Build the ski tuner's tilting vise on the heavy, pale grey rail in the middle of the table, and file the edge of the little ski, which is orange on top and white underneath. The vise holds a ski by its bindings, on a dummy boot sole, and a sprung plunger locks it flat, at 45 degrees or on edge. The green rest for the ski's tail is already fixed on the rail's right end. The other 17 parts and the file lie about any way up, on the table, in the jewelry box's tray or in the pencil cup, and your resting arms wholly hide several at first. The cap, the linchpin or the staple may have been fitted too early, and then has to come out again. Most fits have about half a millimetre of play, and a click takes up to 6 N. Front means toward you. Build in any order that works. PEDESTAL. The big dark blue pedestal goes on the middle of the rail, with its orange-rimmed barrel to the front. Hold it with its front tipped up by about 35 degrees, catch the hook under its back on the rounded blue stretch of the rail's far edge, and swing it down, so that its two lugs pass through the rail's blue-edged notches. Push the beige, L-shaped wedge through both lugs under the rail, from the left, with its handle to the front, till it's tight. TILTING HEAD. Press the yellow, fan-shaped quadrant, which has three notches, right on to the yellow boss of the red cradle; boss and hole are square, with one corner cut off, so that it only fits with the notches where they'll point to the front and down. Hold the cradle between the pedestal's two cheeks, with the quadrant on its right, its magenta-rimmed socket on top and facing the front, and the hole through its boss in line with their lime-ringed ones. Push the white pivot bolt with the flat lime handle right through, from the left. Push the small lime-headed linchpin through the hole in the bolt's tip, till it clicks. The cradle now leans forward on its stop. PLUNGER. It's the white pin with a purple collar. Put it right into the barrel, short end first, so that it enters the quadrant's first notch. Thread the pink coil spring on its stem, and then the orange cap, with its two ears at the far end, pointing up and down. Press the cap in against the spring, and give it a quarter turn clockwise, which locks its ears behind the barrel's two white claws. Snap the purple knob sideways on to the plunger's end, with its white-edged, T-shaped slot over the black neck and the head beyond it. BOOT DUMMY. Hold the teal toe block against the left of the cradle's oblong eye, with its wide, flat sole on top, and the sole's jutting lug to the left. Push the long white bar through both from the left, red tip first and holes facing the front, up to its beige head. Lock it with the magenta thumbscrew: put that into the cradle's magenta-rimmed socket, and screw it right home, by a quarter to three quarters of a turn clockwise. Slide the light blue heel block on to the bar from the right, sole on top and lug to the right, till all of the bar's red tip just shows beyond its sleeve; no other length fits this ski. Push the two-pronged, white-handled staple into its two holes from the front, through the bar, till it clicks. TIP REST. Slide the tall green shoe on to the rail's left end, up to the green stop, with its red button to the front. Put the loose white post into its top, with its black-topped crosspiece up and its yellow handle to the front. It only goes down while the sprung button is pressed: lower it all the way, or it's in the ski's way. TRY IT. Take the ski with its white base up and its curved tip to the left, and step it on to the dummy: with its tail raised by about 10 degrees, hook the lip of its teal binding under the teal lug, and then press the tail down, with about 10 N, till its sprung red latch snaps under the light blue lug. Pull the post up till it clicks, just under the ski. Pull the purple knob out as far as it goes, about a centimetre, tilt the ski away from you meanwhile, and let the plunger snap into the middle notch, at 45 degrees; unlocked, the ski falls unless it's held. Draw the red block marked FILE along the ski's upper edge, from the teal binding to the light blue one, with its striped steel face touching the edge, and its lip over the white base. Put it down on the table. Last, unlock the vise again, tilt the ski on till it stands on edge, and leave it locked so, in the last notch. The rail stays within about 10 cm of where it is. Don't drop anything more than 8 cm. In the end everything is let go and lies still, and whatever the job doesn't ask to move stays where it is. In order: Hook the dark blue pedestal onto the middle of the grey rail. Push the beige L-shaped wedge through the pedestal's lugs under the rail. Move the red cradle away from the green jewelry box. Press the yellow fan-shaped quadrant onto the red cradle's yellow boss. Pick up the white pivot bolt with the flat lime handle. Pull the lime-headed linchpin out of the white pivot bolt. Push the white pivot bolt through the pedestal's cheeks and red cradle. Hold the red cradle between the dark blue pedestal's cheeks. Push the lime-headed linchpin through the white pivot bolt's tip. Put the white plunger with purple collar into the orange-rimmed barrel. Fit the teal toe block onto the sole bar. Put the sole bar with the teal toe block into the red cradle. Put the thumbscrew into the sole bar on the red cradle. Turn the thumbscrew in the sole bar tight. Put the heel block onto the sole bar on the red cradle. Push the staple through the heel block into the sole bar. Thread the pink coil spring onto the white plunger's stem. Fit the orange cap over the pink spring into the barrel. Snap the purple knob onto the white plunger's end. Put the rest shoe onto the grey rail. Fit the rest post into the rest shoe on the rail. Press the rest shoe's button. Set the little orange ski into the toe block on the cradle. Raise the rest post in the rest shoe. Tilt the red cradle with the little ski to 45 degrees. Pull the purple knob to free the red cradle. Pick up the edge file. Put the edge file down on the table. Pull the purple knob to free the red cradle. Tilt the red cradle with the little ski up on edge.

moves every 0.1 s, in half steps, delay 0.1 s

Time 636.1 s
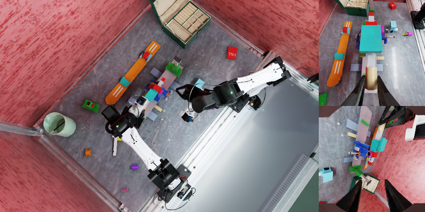C578 R521764323433565537434426510047 L478788309540573556581499442023

L513500519
L513500519
L512500521
L513500519
L512500521
